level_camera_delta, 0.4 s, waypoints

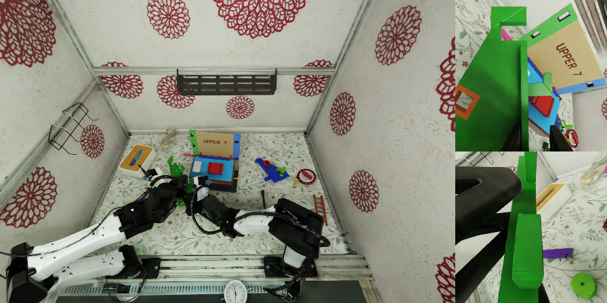R -175 700 357, -80 17 58, 55 62 57, 8. L -176 640 390, 23 38 90, 61 -77 17, 25. Camera 879, 0 77 64, 100 0 0

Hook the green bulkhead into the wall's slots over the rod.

R501498501501501501492 L492493478499499500501
